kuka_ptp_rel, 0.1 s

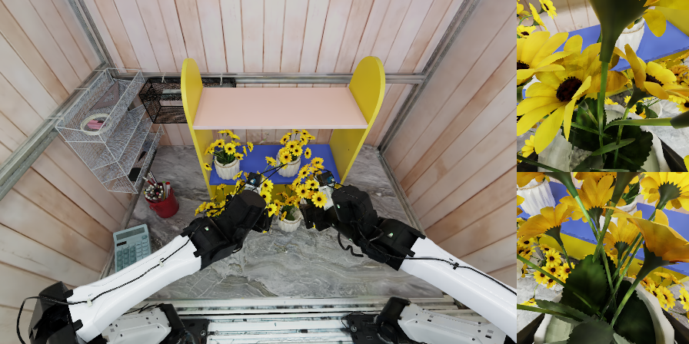R joints 41 64 51 -23 17 9, 295 -116 237, 77 29 -56, 36 -93 2, 90. L joints -50 73 58 -23 -26 -16, 295 64 238, 78 -27 -56, -34 -94 -3, 88. Camera -50 61 802, 63 -1 -77, -2 -100 0

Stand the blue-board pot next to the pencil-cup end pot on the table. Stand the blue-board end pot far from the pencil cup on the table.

R: PTP_REL {A1 1.71, A2 -0.83, A3 -0.22, A4 -0.73, A5 0.60, A6 0.29}
R: GRIP(48.4)
L: PTP_REL {A1 -1.00, A2 -1.68, A3 -0.80, A4 -0.64, A5 0.40, A6 0.34}
L: GRIP(47.0)
